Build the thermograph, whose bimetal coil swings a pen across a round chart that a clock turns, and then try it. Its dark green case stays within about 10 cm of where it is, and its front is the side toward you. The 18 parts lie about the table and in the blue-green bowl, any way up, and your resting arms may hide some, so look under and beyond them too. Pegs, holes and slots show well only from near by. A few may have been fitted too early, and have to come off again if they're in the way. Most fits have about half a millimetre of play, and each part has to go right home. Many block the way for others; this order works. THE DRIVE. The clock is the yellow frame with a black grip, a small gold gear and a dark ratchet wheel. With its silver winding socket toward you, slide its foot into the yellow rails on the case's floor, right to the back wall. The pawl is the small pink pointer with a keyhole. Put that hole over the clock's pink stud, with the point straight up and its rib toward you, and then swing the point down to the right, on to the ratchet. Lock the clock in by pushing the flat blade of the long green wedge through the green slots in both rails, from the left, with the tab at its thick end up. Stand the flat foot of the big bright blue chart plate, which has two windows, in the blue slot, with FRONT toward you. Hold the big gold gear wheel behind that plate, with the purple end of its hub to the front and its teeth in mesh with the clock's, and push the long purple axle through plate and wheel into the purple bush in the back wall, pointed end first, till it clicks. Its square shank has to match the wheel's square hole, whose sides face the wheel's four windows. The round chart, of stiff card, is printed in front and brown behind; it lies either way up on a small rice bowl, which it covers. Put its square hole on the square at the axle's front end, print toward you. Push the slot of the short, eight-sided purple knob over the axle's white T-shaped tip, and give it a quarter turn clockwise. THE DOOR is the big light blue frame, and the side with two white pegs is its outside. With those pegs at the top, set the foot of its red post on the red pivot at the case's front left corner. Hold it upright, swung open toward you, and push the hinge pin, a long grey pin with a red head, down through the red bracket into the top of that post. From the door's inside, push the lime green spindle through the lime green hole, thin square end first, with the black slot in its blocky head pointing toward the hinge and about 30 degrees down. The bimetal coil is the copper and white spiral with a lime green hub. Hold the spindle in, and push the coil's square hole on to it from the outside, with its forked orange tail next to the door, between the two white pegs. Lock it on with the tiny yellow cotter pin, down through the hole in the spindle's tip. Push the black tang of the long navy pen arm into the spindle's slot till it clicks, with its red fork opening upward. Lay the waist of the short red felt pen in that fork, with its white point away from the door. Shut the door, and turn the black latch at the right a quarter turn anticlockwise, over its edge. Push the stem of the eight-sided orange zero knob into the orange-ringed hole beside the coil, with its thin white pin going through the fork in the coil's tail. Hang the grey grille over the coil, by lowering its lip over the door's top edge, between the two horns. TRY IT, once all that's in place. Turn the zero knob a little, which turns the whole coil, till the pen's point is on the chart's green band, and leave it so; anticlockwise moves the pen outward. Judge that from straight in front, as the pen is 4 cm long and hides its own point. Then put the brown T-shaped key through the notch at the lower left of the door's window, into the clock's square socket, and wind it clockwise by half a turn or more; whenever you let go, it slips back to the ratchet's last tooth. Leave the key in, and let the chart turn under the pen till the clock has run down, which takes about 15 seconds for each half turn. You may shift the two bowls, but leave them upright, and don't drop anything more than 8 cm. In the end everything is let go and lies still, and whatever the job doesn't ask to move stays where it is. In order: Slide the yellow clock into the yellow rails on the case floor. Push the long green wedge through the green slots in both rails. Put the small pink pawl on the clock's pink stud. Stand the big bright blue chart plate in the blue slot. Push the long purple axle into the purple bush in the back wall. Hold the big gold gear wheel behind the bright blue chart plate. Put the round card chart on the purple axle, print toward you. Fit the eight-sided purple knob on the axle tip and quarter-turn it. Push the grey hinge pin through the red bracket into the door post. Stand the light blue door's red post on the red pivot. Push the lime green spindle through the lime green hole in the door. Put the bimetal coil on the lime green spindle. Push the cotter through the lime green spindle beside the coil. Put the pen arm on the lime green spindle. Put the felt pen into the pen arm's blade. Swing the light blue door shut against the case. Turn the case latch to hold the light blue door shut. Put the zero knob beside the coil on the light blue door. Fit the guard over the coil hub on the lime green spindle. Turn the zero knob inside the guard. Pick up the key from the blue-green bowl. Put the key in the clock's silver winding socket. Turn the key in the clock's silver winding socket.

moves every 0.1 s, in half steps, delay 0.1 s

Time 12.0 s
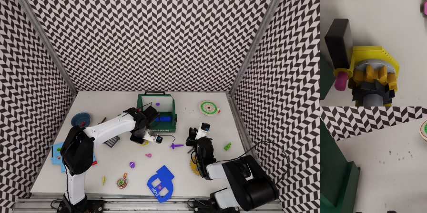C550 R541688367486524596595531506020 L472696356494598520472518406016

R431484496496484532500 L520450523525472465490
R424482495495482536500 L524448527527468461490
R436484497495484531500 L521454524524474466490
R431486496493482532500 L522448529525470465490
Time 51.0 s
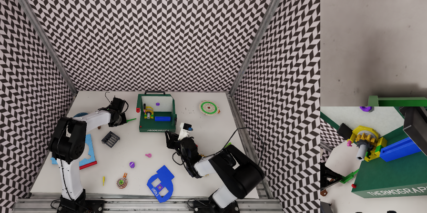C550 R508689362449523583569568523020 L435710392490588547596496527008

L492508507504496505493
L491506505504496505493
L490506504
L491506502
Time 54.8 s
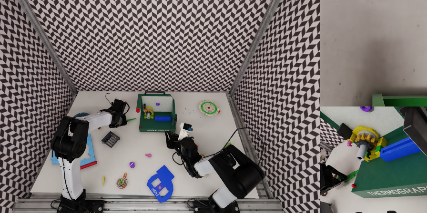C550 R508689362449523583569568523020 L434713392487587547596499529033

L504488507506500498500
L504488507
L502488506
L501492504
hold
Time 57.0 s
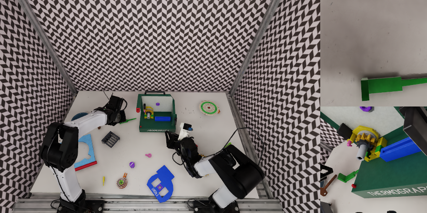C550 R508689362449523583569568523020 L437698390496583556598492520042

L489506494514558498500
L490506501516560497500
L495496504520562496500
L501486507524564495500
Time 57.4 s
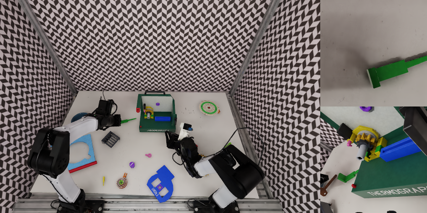C550 R508689362449523583569568523020 L433699386511581558599489497046

L501486504526564493500
L501490502526566493500
L502492499525566492500
L502492496525566492500
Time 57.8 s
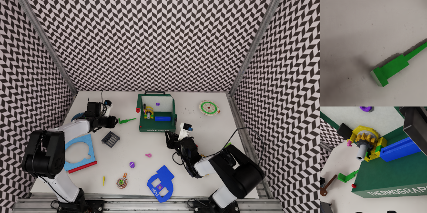C550 R508689362449523583569568523020 L429699386529575559595487471046

L502498493522566492500
L504508489519566491500
L504516486518566490500
L504514486516566488500
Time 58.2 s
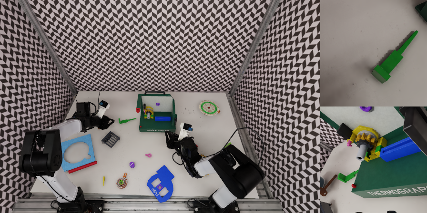C550 R508689362449523583569568523020 L425698386546568557584488447046

L503508485516564488500
L501506483517564486500
L502508477514564485500
L499510477513562484500
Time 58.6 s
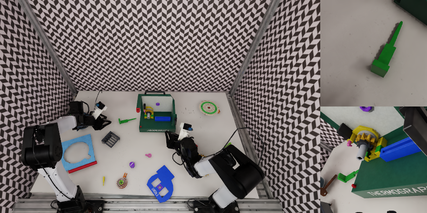C550 R508689362449523583569568523020 L421698386562562548566491426046

L497510479513558484500
L497508479511556482500
L499506480510552481500
L506506476506540482500
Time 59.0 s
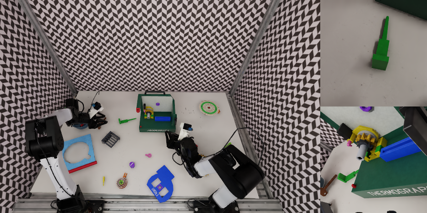C550 R508689362449523583569568523020 L417698388574557536545497411046

L510506475501528483500
L513506478497518484500
L509504492498514486500
L503508500498510486500
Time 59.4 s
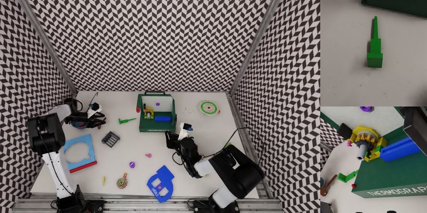C550 R508689362449523583569568523020 L415698387579554529533502406046

L501510502498508486500
L503512497495506485500
L506510492493504485500
L508508491493504485500
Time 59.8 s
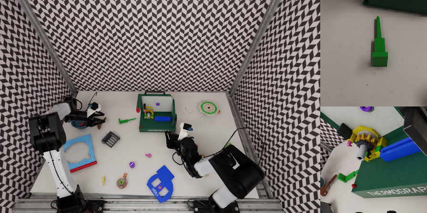C550 R508689362449523583569568523020 L414698389580553528530504405046

L511508491491504487500
L509508492491502487500
L509510492491502487500
L508510491492502488500
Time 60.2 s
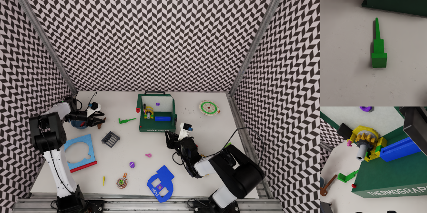C550 R508689362449523583569568523020 L415699389581552527529503404046

L506506495496500493500
hold
L500496500
hold
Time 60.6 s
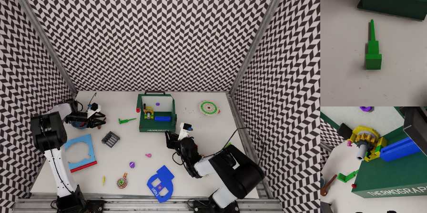C550 R508689362449523583569568523020 L415700388583549525529499404046

hold
hold
L517510520503496500500
L534522539504490502500
L557532538503492500500
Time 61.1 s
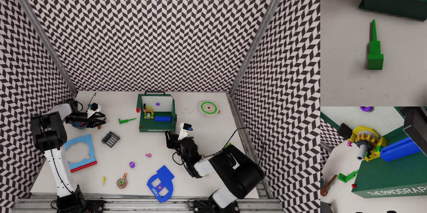C550 R508689362449523583569568523020 L415701389583549526531499405046

L569530530
L553516525504498502500
L540510521504496502500
L533506519504498505500
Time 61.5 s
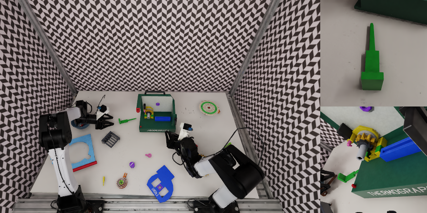C550 R508689362449523583569568523020 L426707391584548526531496405046

L526508515
L526506515
L527510513
L525514510
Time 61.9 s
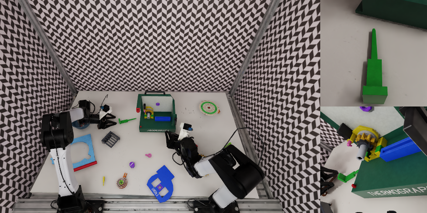C550 R508689362449523583569568523020 L429708392584547526532496405046

L516510510
L513512509501498504500
L513512509500498506500
L515516508500498506500
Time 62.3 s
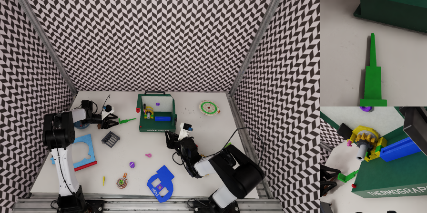C550 R508689362449523583569568523020 L432709393584547526532496405046

L519520507500500506500
L517520504500500506500
L511520504500500506500
L505520503498498507500
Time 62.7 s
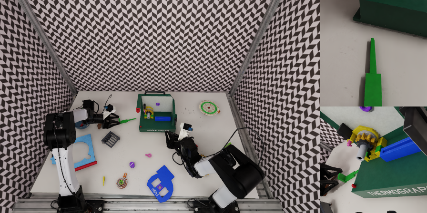C550 R508689362449523583569568523020 L434709393585547526531496405046

L503520503498498507500
L503520503498498507500
L504520502498498507500
L504518502500500506500
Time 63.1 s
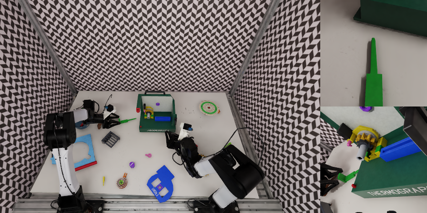C550 R508689362449523583569568523020 L434709393584547526532497405046

L503514500
L500508500
L498504501
hold
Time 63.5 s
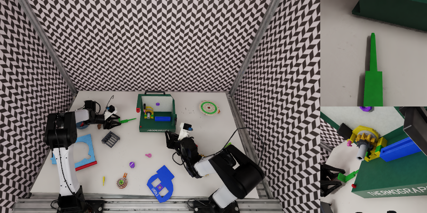C550 R508689362449523583569568523020 L435711393583549526532497405046

hold
hold
L500498500500500500460
L500498500500500500460
L500498500500500500473
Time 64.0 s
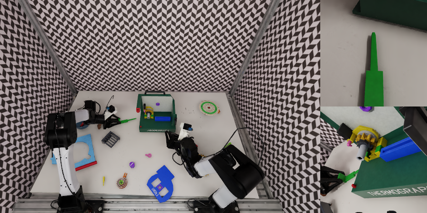C550 R508689362449523583569568523020 L435712393583549526532497405024

L500498500500500500479
L500498500500500500479
L500498500500500500479
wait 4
R497510500487502491500 L501484489494502500490
R494518502471502482500 L500470479492504499490
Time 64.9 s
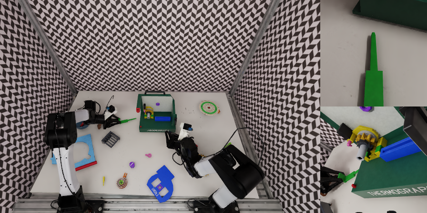C550 R508689362449524583570568523020 L435712393583549526532497405021

R484496512467502481500 L495452470489508499490
R477476520470502484500 L490436464490512501490
R470462529470504484500 L478412474494516500490
R466456534470506484500 L464396483502518499490
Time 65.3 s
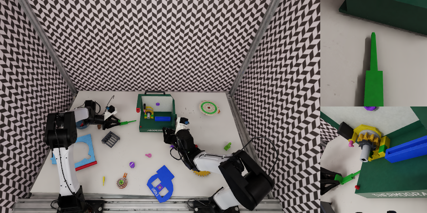C550 R504684365450534579573566517020 L435709389584551519528490404021

R456488535466506479500 L480402501506522498490
R451528532461504476500 L507426505503528495490
R462570520458504473500 L528462499498528494490
R465590517458504470500 L546490505498526494490
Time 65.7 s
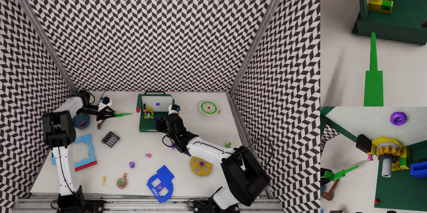C550 R494676373452546575577563511020 L430695395584552515519499402021

R463576519464506473500 L557498511500524494490
R457556527470506478500 L555492527509520495490
R475538517480506486500 L538490520509514495490
R483528514485506489500 L526496499500508494490
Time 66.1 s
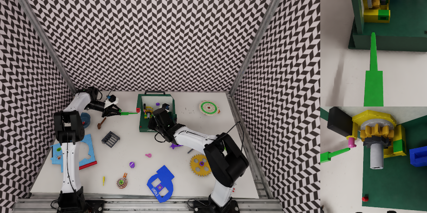C550 R486687377458563566583555501020 L438696399585552506506502400021

R486522515489504491500 L519504486495504494490
R477514522493504492500 L515508487492502494490
R477512520495504494500 L515510487492502494490
R481512514495504494500 L516504491495502494490
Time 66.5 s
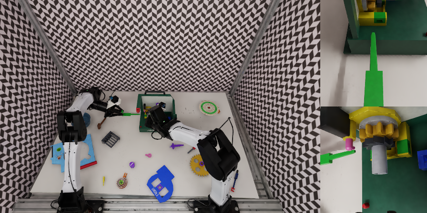C550 R483689380460567563585553498020 L441697398586552504504501400021

R485510513496504495500 L516506491495502494490
R491510511496504495500 L516508491495502494490
R497508505496504495500 L510504496498500494490
R500508503499504496500 L508502501498498494490
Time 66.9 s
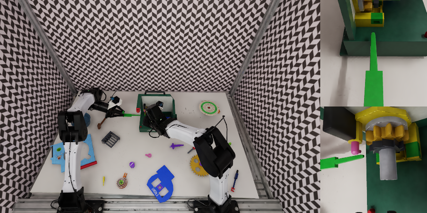C550 R480690382460568562585552498020 L442698398586552502502500400021

R500506503 L511502498498498494490
R500506503 L516502497498500494490
R500506503 L517498496498500494490
R500504503 L516490497498500494490
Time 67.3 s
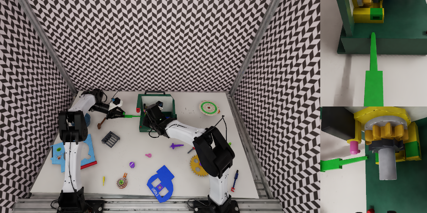C550 R480690382461568562586552497020 L443701397586551502503500400021

L510490496
L507490496
L506490498
L506490498
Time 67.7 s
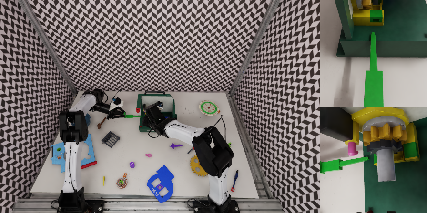C550 R480691382462569562586551496020 L444701397586551502503499400021

L506490498
L506490498
L503490497
L502492499
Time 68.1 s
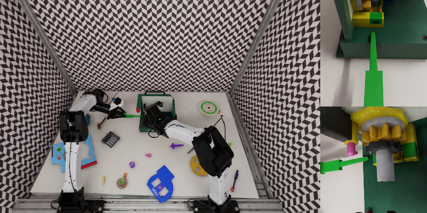C550 R480691382463569562586551496020 L444700397586550502503498400021

L502492499
L500494500
L499494498
L499494498
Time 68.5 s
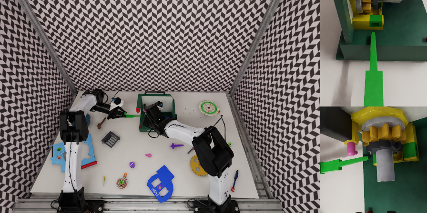C550 R480691382462569562586551496020 L445700397587549502503498400021

L500496500
L500496500
L498496501
L500496500
L500496500
L500496500
L500496500
L498496501
L498496501
L498496501
L498496501
L498496501
L504494502
L508494503503500500490
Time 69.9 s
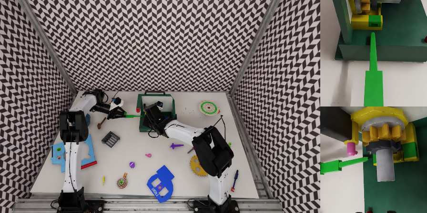C550 R480691382462569562586551496020 L445700397587549501503498400021

L514494501
L518498500503502500490
L516500500
L508502503
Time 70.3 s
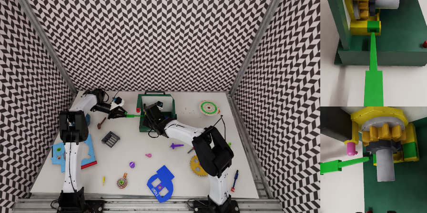C550 R480691382462569562586551496020 L446698397587549501502499400021

L503504503
L500504503
L500504503
L500504503
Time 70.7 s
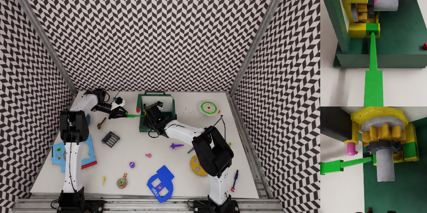C550 R480691382462569562586551496020 L447699396587549501502499400021

L500502503
hold
hold
hold
